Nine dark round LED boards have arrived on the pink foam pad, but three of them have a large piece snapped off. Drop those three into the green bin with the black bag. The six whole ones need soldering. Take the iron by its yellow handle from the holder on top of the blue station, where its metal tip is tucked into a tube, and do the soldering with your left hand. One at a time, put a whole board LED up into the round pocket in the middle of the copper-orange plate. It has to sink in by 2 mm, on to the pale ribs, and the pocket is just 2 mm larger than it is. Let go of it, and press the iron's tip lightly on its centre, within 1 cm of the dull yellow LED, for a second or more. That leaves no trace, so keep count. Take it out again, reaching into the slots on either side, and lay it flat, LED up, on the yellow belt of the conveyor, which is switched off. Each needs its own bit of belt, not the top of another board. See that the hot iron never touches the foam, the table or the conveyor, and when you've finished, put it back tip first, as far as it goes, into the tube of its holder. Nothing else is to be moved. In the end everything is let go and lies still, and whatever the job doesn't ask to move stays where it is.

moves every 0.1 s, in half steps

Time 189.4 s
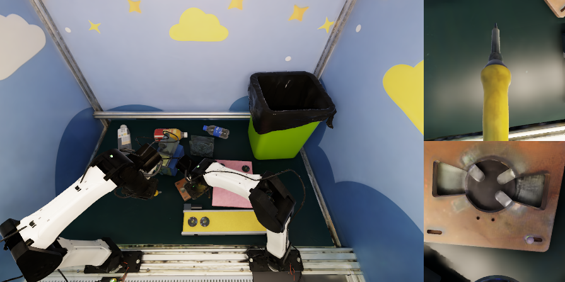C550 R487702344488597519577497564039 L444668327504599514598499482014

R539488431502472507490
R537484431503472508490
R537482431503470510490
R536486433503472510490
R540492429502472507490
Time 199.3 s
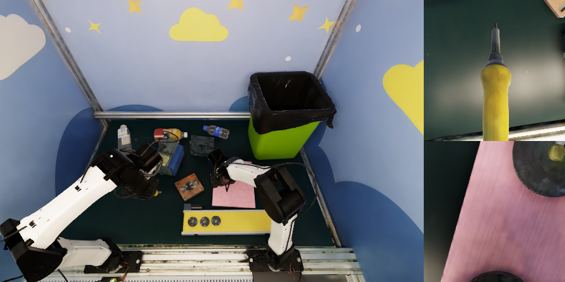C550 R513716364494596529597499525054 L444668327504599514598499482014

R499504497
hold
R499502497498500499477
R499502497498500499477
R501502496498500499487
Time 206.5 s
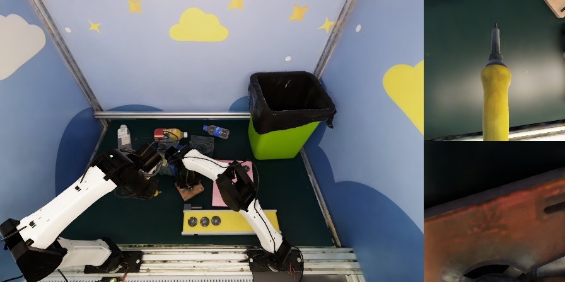C550 R476714356502600499596499527039 L444668327504599514598499482014

R492496516
R492500521
R495506518
R499510515
R500510511
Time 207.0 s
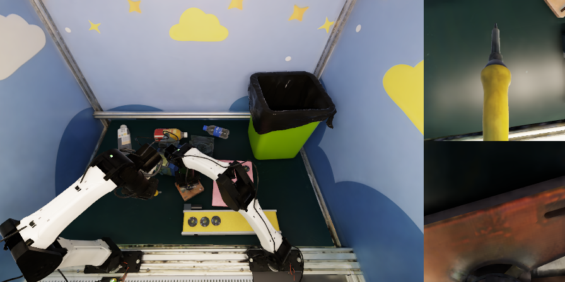C550 R475713357501600499596499527039 L444668327504599514598499482014

R498510510
R498508512
R498508512
R498508510
R500504506
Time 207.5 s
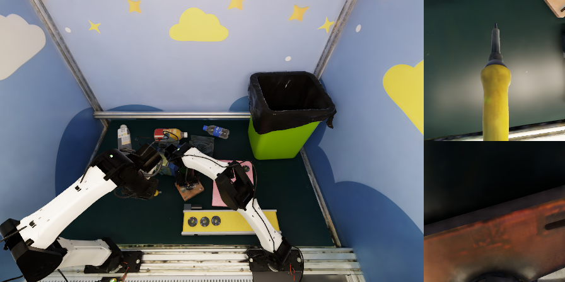C550 R475714358501600499596499527039 L444668327504599514598499482014

hold
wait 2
R500496500
R502490501
R504490495
R506490489
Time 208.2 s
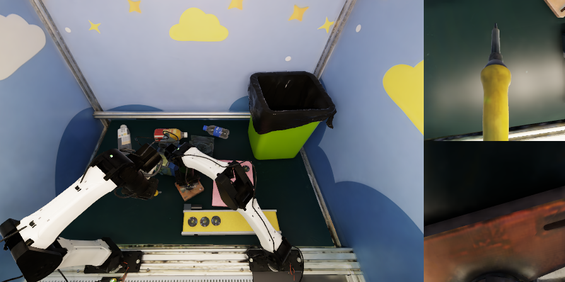C550 R475713358501600499596499527039 L444668327504599514598499482014

R508490484
R509490482
R508488484
R508488486
R508488486
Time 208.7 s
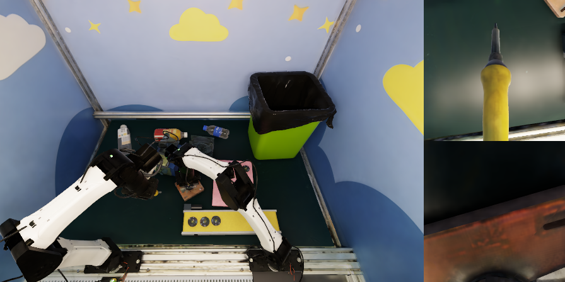C550 R475714358501600499596500527039 L444668327504599514598499482014

R508488486
R507488488
R504488495
R498486499
R497486501
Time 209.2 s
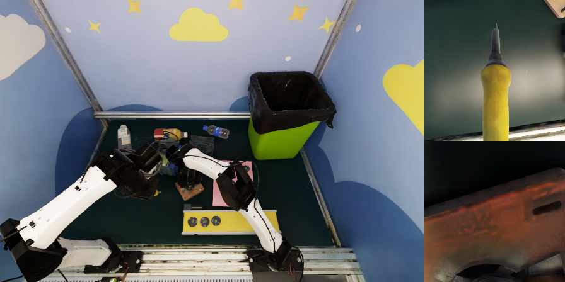C550 R477713356502600498596498526039 L444668327504599514598499482014

R495488502
R497494503
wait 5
R494506498502502501490
R493510495
R494514493
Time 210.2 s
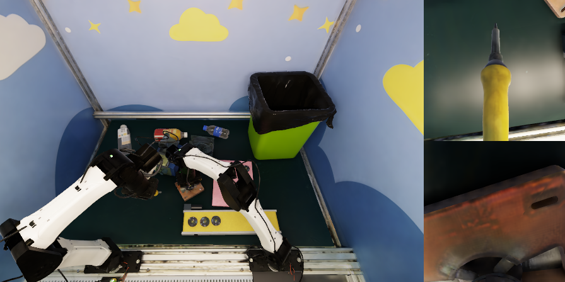C550 R477712356502600498597499525039 L444668327504599514598499482014

R495518496
R496514499
R497510501
R497508501
R497506501
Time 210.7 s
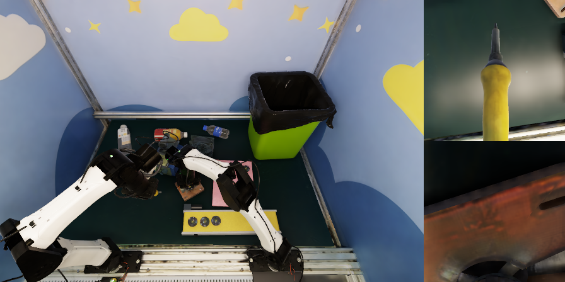C550 R476714355501600498597499525039 L444668327504599514598499482014

R498506499
R498506499
R500506500
R500506500
hold
hold
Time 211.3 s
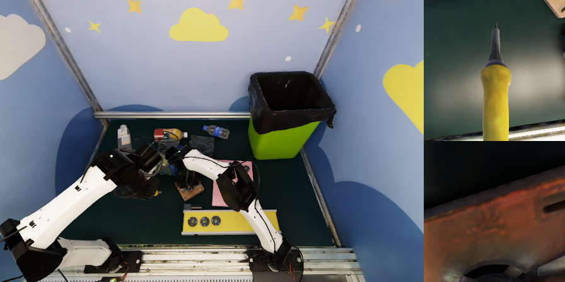C550 R476714355501600499597499525039 L444668327504599514598499482014

hold
hold
R502504501
R499506502
R499506502
R499506502
R499504502
R499506502
R499504502
R499504502
R499504502
R499504502
R497504501
R499504502
R500504500
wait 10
R498500506
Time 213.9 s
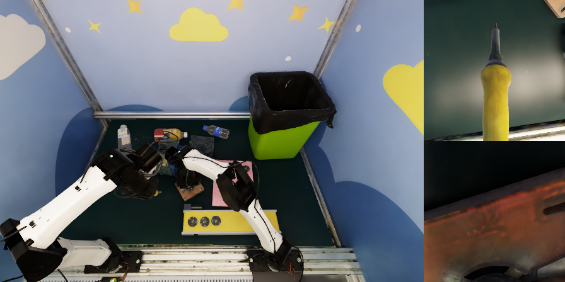C550 R476714356501600499597499525039 L444668327504599514598499482014

R496496509
R497498514
R496498516
R499498513
R498498510
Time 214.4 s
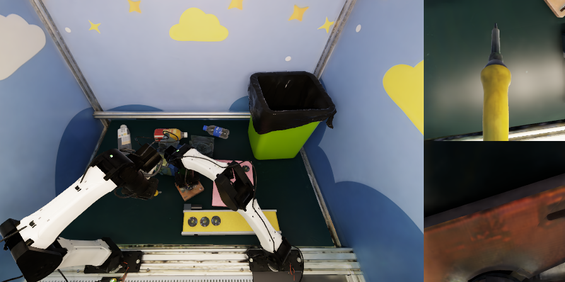C550 R475714356502600498597498525039 L444668327504599514598499482014

R497498507
R497498507
R497498507
R497498507
R497498507
R497498507
R500498506
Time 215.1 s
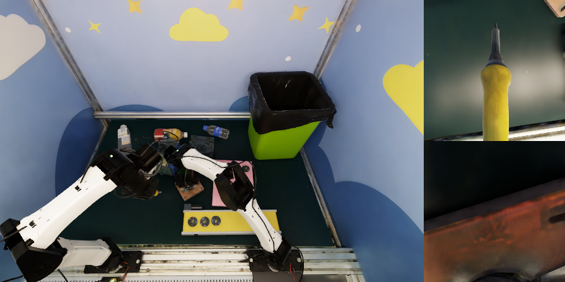C550 R475714357502600498597498525039 L444668327504599514598499482014

R500498504
R500498504
R500498504
R502498507
R505496510
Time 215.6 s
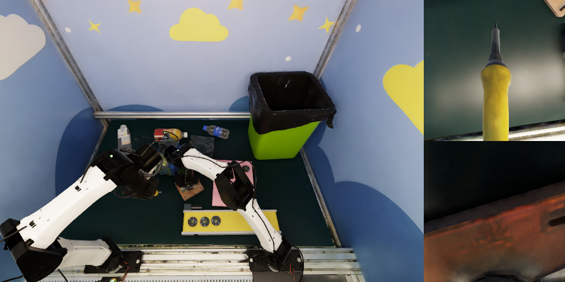C550 R475714357501600499597499526039 L444668327504599514598499482014

R503496508
R503496503
R503496499
R503496497
R503496497
R503496497
R503496497
R503496497
R503496497
R503496497
R503498497
hold
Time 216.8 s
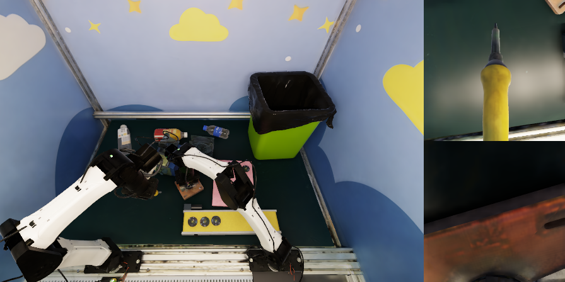C550 R475714359501600499597499525039 L444668327504599514598499482014

R501498498499500497519
R501498498499500497519
R500498500500500500514
R501504496
R501506496
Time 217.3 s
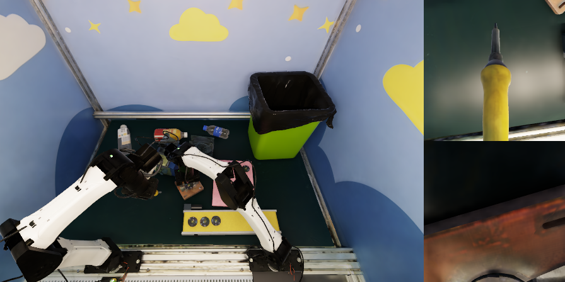C550 R475713359501600500597499525057 L444668327504599514598499482014

R502506494
R506482496
R509460499
R519450507494490511500
R525446518491480524500
R538448523486472536500 L522504510
R540438524487468544500 L543506521
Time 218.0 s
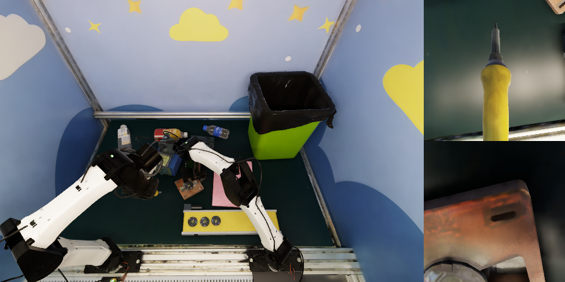C550 R483711361497600491595505531057 L445669327503599513598499482014

R524434522490466548500 L566508536
R510438514493466547500 L581506546
R501444509494468543500 L586504550506496496490
R494456498496474533500 L559500535506494496490
R489456494498478529500 L554508533505494498490
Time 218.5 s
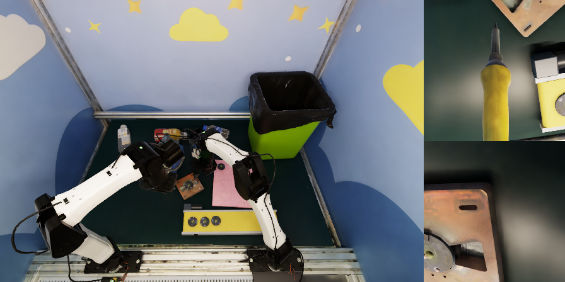C550 R489706366480597483587525543057 L458672334503599511598499481014

R490456492499482525500 L547512529505494498490
R493458495500486523500 L552514533505496498490
R498458499499490521500 L549516529505498498490
R497458497499492519500 L539510526505498498490
R493460495500494517500 L527502519507498498490
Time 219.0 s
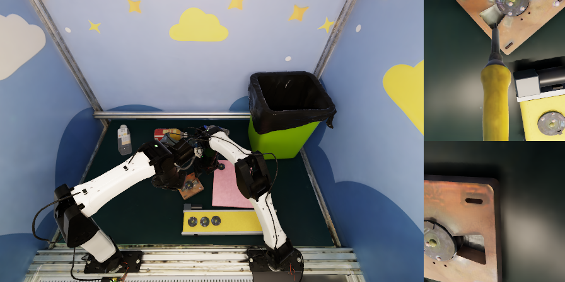C550 R490705367475595479582532547057 L466676338503599511598499482014

R489460496501494513500 L523502517505498498490
R487462495501496513500 L520504516505498498490
R486462497504498512500 L521506517
R485462499504498512500 L522508515
R487464499504498512500 L522506515
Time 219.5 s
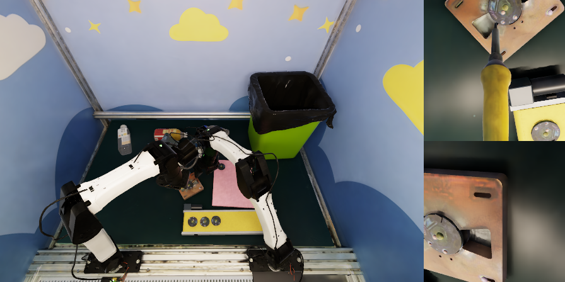C550 R489704366473594478581535548057 L468677339503599512598499482014

R489470500505498510500 L522506515
R493482502502500505500 L518504513
R497494501 L515500510
L512496509
R501504503 L510496508
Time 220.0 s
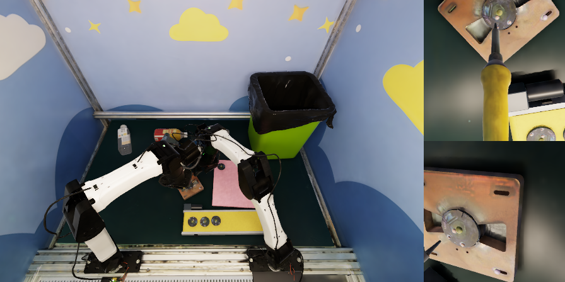C550 R488700366469593479579537549057 L470679340503599512598499482014

R502504501 L508496507
R501504503 L509496505
R502506501 L507498505
R502506501 L505498504
R502506501
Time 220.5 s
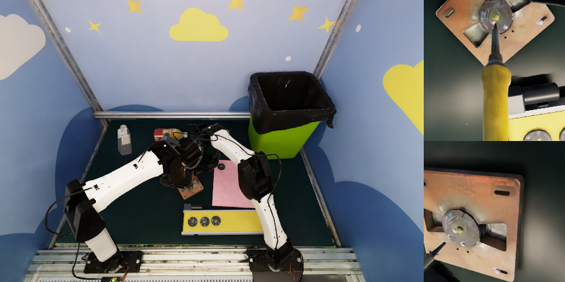C550 R488700366469593480579537549057 L471678341504599513598499483014

R502506501
R502506501
R502506501
R500506500
R502506501
R502506501
R500506500
R500506500
R502506501
R502506501
R500504500
R500504500
R500504500
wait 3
L499506502
L501512503
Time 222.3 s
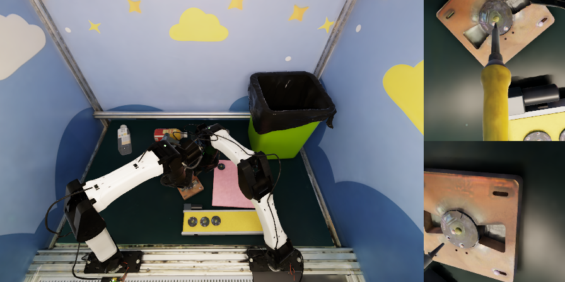C550 R488700366470593479579537549057 L471678341504599514599499483014

L500518504
L499522504
L496528500
L494532498
L495528496
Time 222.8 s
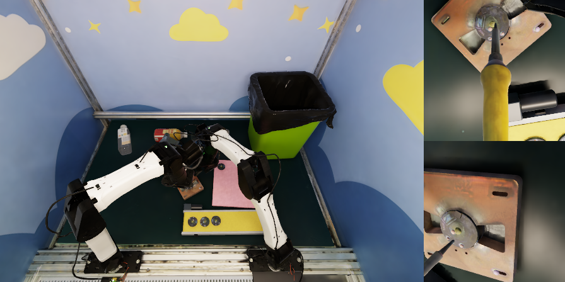C550 R488700366470593479579537549057 L472680342505599515599498483014

L495522496
L493518497
L493516497
L491516495
L491514495
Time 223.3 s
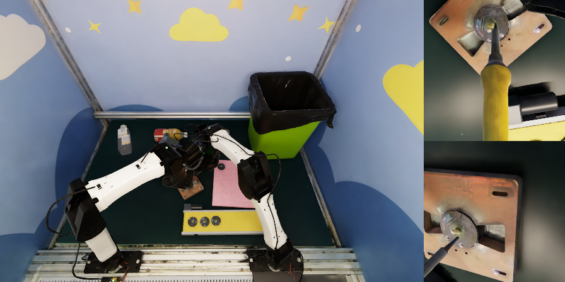C550 R488700366470593479579537549057 L472681342505599515598498483014

L493512495
L496504499
L497504497
L497504497
L497504497
L497504497
L497504497
